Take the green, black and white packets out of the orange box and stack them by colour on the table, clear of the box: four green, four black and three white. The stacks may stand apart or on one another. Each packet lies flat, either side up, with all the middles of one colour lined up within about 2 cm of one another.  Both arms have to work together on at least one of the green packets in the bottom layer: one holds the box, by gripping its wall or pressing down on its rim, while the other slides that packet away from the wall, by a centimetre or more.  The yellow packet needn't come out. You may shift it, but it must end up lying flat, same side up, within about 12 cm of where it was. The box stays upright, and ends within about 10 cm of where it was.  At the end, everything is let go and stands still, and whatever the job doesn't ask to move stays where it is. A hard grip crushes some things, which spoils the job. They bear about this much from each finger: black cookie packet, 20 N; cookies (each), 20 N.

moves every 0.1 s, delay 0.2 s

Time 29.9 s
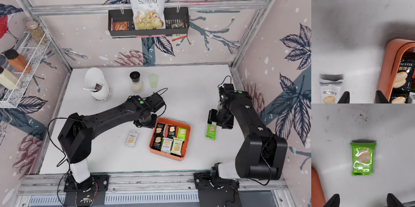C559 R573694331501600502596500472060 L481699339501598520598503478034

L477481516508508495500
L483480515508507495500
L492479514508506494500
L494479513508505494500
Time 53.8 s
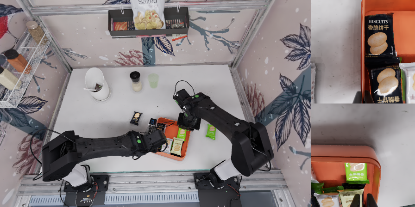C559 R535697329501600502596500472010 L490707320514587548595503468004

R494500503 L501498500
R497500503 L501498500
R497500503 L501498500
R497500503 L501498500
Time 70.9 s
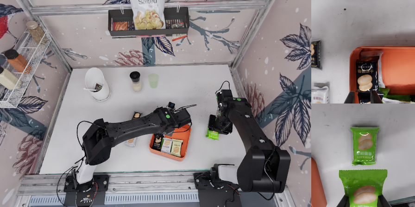C559 R570694324501600503596500471035 L502696335489589545591527468021

hold
hold
hold
hold
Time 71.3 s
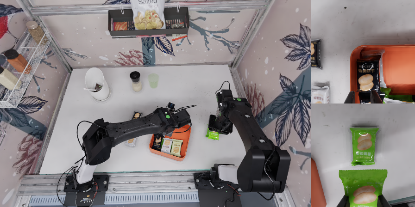C559 R570694324501600503596500471035 L502697335488589544591528468021

R502509507 L499510504
R505517514 L497522507
R507525523501500500500 L498524507
R507527529503499500500 L502518506501501498500
R506523530506499500500 L508512505502501496500
R504516526506499500500 L508508503502501496500
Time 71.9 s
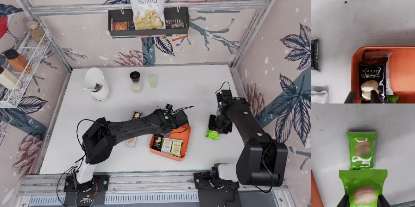C559 R572700327501600500596499471035 L499703337487589544590529468021

R502515520505499500500 L505508502
R501515515503499500500 L503507501
R501516510 L502507501
R501515508 L502505501
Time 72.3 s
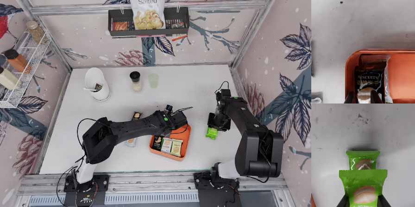C559 R573705332502600504596500471035 L500706337489589545591527468021

R500510507 L502503501
R500509505 L501503500499500500500
R499508502500500501500 L500505499
R499510499498500501500 L499506499499500501500
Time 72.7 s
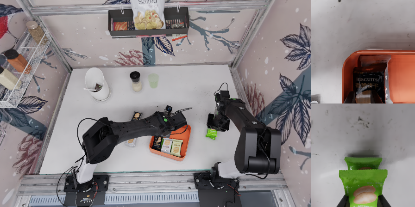C559 R573707333502600505596500471035 L500707338490589545591527468021

R499509498 L498507499
R498508500 L498507499
R499506501 L498506499
R499504503 L499505499
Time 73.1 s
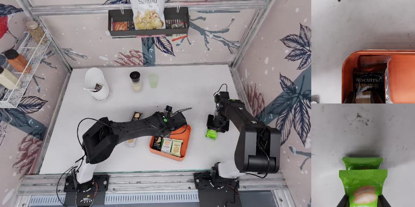C559 R573709332501600503596499471035 L500708338490588546591527468021

R499504503 L499504499
R499504503 L499504499
R499504503 L499504499
R499503503 L499503499
R499502502 L499503499
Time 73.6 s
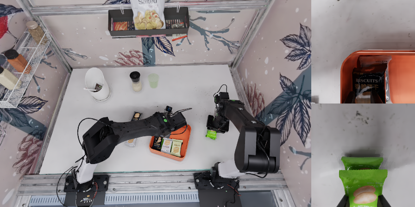C559 R573710332501600503596499471035 L500708338490588545591527468021

L499502499
L500502499
L499502499
L499502499
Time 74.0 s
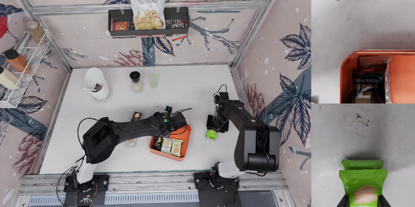C559 R574710332501600503596499471035 L500708338490588545591527468021

L500502499
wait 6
R500500500499500500526 L501500499
R500500500499500500526 L502499498
R500490500499500500515 L503499498499500501508
R500479500 L504498497499500502508
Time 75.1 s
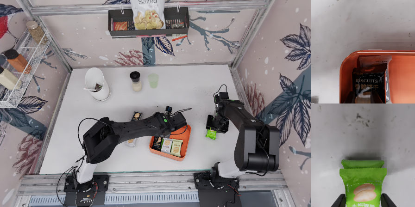C559 R573711332501600502596499471059 L500709338490589545591527468021

R499465497499500500500 L506498496499501501513
R499455492497500500500 L506498495499501501509
R498463490 L504498495499501501505
R499467492498500500500 L504497495499500501509
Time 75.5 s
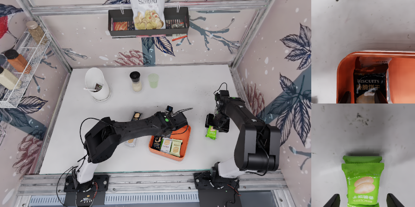C559 R574704333501600501596499471060 L501708338489588545591527468035

R499471493 L506497495499500501509
R500477499501500500500 L505497495499500500514
R500483504504500499500 L503497495500500500509
R500490502503500500500 L502498495500501500505
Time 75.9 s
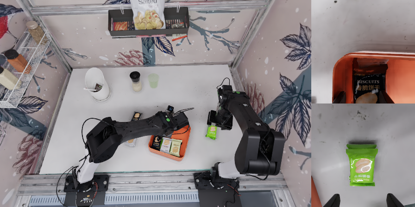C559 R574696332501600499596499472060 L503708338489589545591528469047

R499492501 L501497496
R500492501 L503484496
R499492501 L505472497
R499492501 L506471497
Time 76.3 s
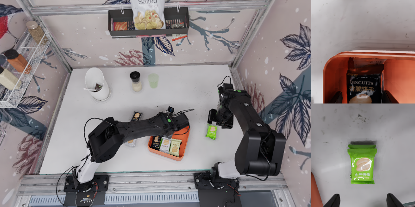C559 R574696332501600500596499472060 L502710337487589544590529468052

R499492501 L506469497495498495500
R499493502 L504470495488497493500
R500495502 L505469495484495490500
R500498501 L505472496483494489500
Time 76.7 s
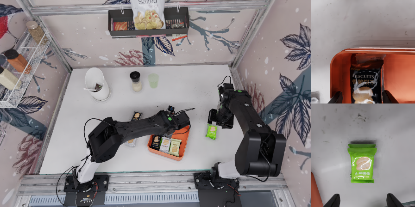C559 R574694332501600501596499471060 L503706336487591539590528467052

L504479496485495490500
L506483494488496491500
L509485494489497491500
L512484497491498490500
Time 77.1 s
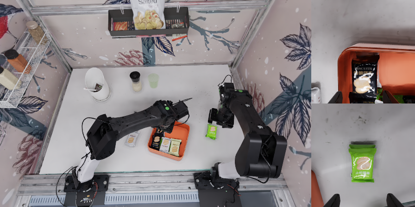C559 R574694332501600502596499471060 L503701336492597525594516469052

L513482500492497489500
L511482501493497490500
L510484500495498492500
L508486500498499494500
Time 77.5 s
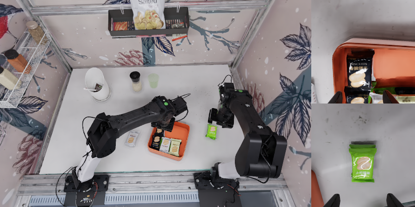C559 R573694332501600502596499471060 L504700335497599516595507471052

L507487499499500495500
L507487500500500495500
L507487501501500495500
L507487502501499496500
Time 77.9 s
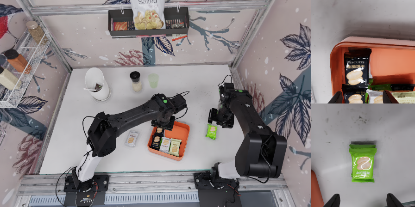C559 R573694332501600502596499471060 L505699334499599512596504471052

L506488503502499496500
L505490502502499497500
L501495501
L501496500
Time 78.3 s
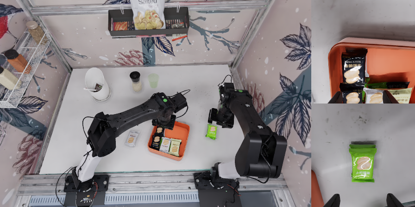C559 R573694332501600502596499471060 L506697335501599513596502471052

L501496500
L501496500
L501496500
L501496500
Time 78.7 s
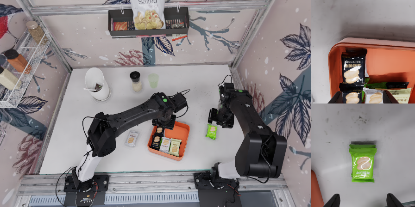C559 R573694332501600502596499472060 L506697335501599513596502472052

L500496500
L500496501
L500497501
L500497501
L500497500
L500498500
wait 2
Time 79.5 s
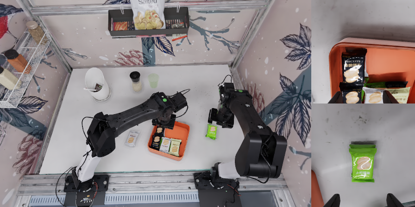C559 R573694332501600502596499472060 L506696335502599514596502472052

L499502500
L499503500
L499503500
L496505502501502505500
L494508503502504510500
L491511505504506515500
L488515506504507519500
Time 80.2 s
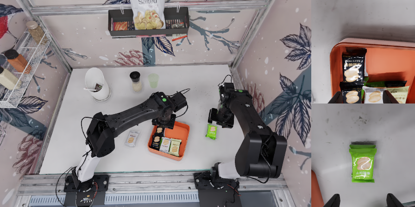C559 R573694332501600502596500472060 L506696336501599515596503472052

L489523503502506517500
L492527500500505513500
L496528500500503507500
L500530501501502504500
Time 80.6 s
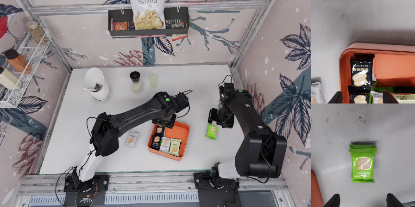C559 R573694332501600502596499472060 L504697338492598519594514468052

L499533501500502503500
L501529503
L500526503
L499523502501501503500
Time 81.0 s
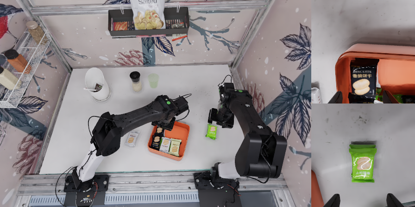C559 R573694332501600502596499472060 L503704338490598519593515468052

L497522501500501503500
L497520501500501504500
L496520501500501504500
L496520501499501504500
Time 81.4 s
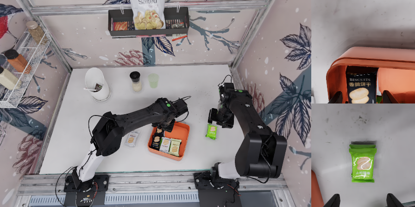C559 R573694332501600502596499472060 L503707338491598519593515467052

L495519500499501504500
L494516499499501505500
L499515497498501503500
L503513496497501500500
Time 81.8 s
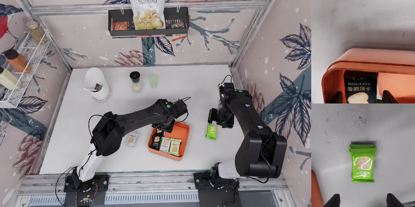C559 R573694332501600502596499472060 L503709338491598520593515467052

L503513497497501500500
L505513496497501499500
L506513495496501498500
L508513495496501497500
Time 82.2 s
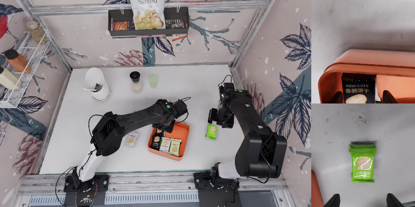C559 R573694332501600502596499472060 L504709338493598520594513467052

L508512494496501497500
L504511494496501499500
L500511494496501501500
L499510494496501502500
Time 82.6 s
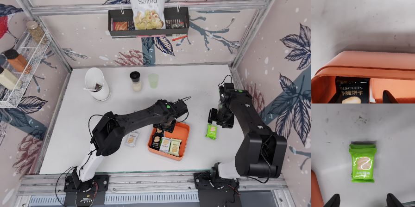C559 R573694332501600502596499472060 L506710338496598519594510467052

L499510494497501502500
L499510494497501502500
L499510494497501502500
L499510494497501502495
L499510495497501502495
L499510495497501502495
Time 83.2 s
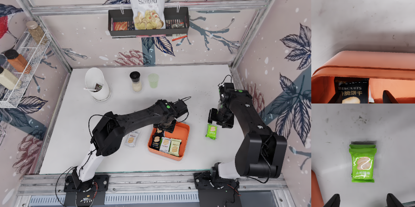C559 R573694332501600502596499472060 L506710338497598519594509467050

L498509496497501502495
L498508496498501502495
L499507497498500502495
L499506497499500501495
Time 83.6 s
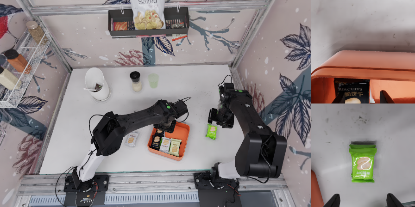C559 R573694332501600502596499472060 L506711337496598518594510466043

L499505497
L500504497
L500504498
L501504497
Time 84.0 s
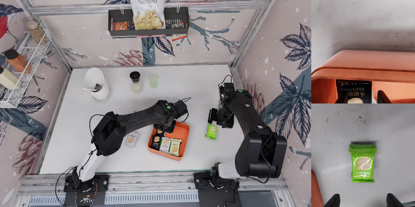C559 R573694332501600502596499472060 L506711337495598518594511466038

L501504498
L501504498
L501504498
L500504498
L500504497
L501503498
L501503498
L501503498
L500503498
L500497498
L500492498
L496491498499500503514
L492490498499500504514
L488490499500500506508
L488490501501499505500
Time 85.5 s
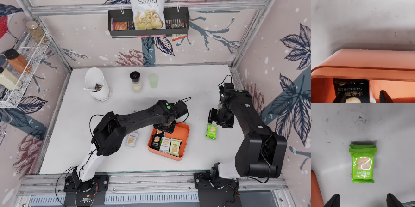C559 R573694332501600502596499472060 L506711336495599516593511466052

L488490504502499505500
L489491507504500505500
L488491510505500506500
L491490511506500504500
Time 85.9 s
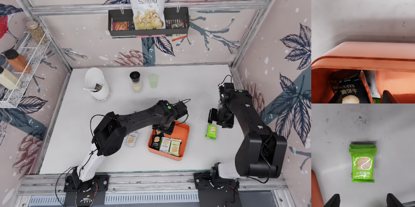C559 R573694332501600502596500472060 L503711335491599514593514465052

L494490511506499503500
L496489511506499502500
L497489511505499501500
L497488511505500501500
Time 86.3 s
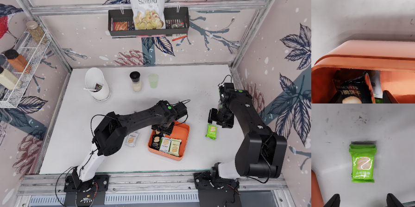C559 R573694332501600502596500472060 L502712335488598514592516465052

L498488511505500501500
L498488511505499500500
L498487511506499500500
L498488510505499500500
L499489509505499500500
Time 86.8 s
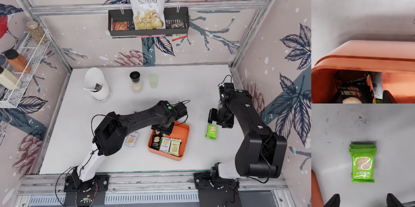C559 R573694332501600502596500472060 L502712335487598515592517465052

L499490507504499500500
L500493504
L499495501
L500496500
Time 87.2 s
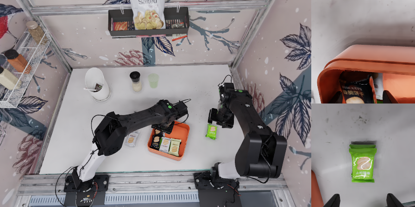C559 R573694332501600502596500472060 L502710337486597518592519466052

L500497500
L500497500
L500497500
L500497499
L500497500
L500497500
L500497500
L500497499
L500497500
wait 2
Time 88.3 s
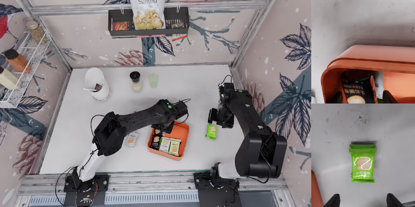C559 R573694332501600502596500472060 L502709337486597519592520466052

L501502499
L501502499
L502495499
L503489499
L503489499
L502493500
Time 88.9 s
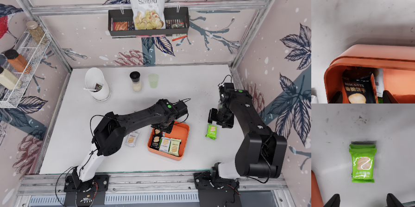C559 R573694332501600502596500472060 L501708337486597519592520466052

L500499499499500500492
L500500499499500500492
L501500499499500499484
L501500499499500499484
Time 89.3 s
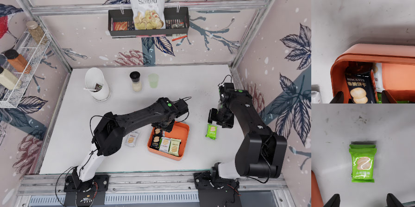C559 R573694332501600502596500472060 L502706337486597519592520466042

L502500500500500499484
L502500499500500499489
L502500499500500499494
hold
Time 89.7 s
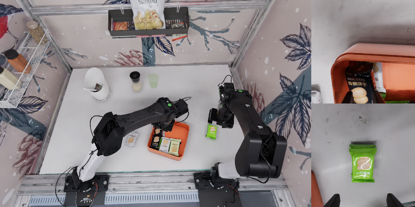C559 R573694332501600502596500472060 L502706337486597519592520466021

hold
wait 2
L497501500500498502500
L493503499501495505500
L487503498501493508500
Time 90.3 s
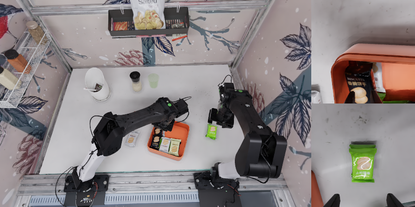C559 R573694332501600502596500472060 L502706338487597519592519467021

L484503498501492510500
L484505498501493510500
L488510500501496508500
L492515501501498507500
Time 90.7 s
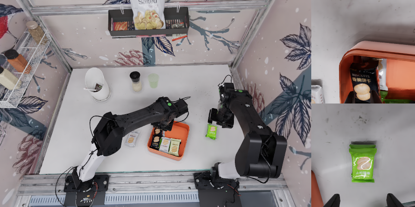C559 R573694332501600502596500472060 L499704337483597519594522474021

L495517502501499506500
L495520501500500506500
L494523501500500506500
L494523500500501506500
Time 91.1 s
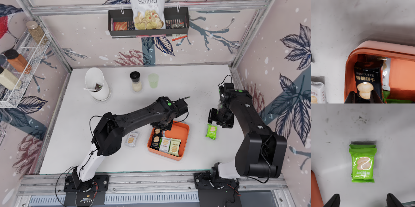C559 R573694332501600502596500472060 L499704337482596519594522476021

L493522500500501506500
L494518501500501506500
L495516501500501506500
L495515501500501506500
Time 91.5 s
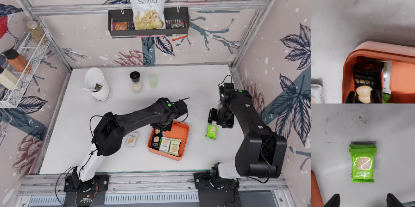C559 R573694332501600502596500472060 L499706337482596519594523476021

L495515501500501506500
L495514500499501505500
L496512499499501504500
L498507499
